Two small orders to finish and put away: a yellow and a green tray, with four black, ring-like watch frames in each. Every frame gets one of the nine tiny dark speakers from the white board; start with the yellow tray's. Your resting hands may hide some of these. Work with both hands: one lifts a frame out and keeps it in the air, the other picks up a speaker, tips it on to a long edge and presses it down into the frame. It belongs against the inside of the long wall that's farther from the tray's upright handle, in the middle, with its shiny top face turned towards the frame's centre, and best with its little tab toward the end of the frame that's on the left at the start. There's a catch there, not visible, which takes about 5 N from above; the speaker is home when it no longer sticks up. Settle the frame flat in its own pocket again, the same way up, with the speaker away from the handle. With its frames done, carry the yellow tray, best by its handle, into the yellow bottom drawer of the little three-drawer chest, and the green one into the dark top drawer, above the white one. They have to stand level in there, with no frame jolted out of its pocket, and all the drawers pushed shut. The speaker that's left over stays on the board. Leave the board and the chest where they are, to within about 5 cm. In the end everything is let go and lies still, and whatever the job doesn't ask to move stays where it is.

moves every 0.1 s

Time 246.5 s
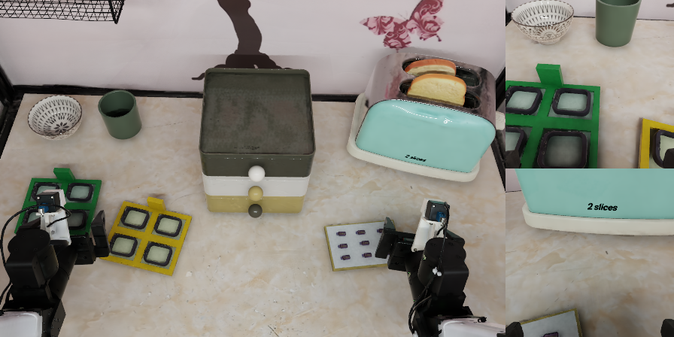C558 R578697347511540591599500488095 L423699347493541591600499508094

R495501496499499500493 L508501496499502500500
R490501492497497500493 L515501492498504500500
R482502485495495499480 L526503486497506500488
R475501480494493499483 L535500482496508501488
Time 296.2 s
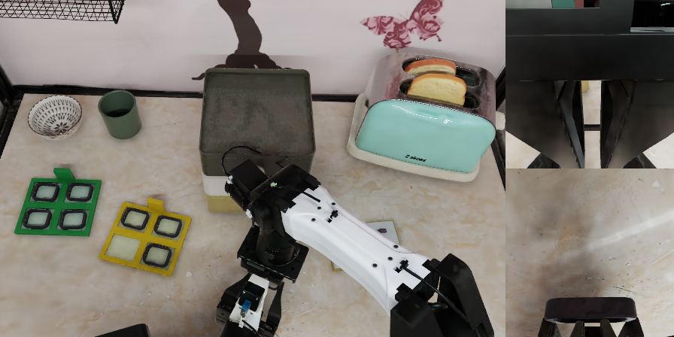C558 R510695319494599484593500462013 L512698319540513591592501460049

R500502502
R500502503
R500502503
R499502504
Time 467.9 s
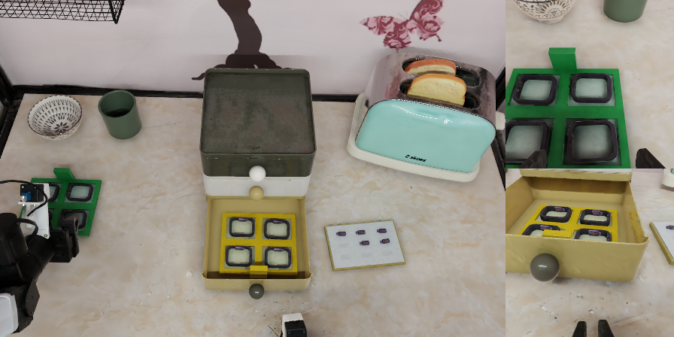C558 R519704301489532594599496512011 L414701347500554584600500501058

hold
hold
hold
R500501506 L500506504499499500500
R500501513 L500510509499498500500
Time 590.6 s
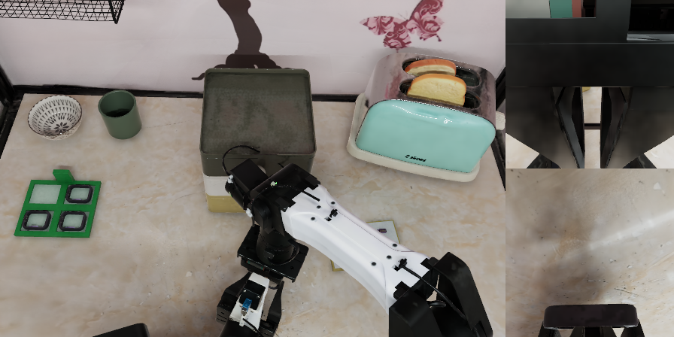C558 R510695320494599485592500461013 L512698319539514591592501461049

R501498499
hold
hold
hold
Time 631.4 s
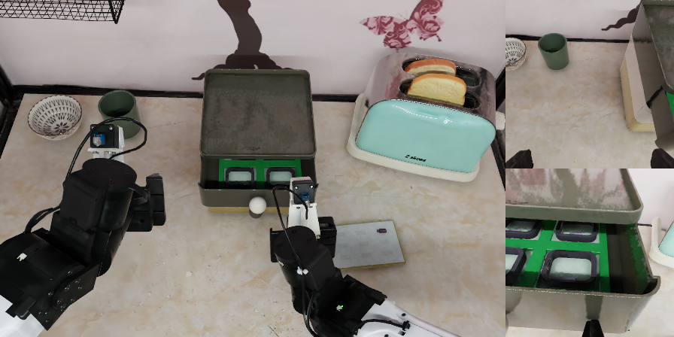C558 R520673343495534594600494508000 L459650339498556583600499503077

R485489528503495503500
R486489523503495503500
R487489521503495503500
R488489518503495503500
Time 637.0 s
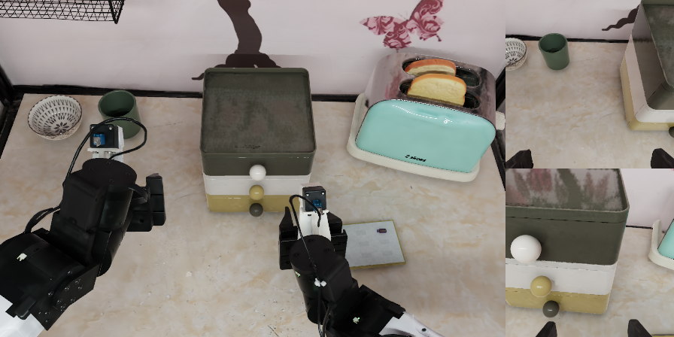C558 R523671338490532594599496512050 L459650339498556583600499503077

hold
hold
hold
hold
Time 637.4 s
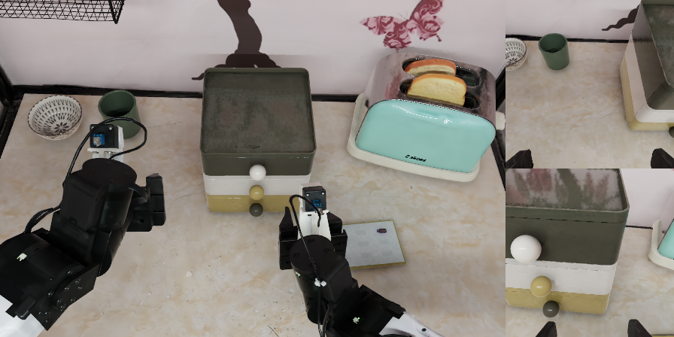C558 R523671338490532594599496512050 L459650339498556583600499503077

hold
hold
hold
hold
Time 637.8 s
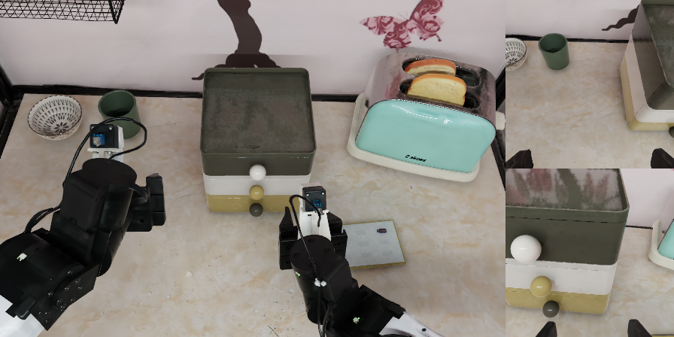C558 R523671338490532594599496512050 L459650339498556583600499503077

hold
hold
hold
hold
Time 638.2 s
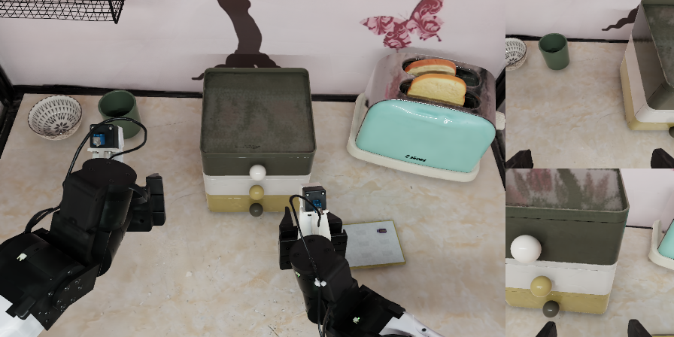C558 R523671338490532594599496512050 L459650339498556583600499503077

done
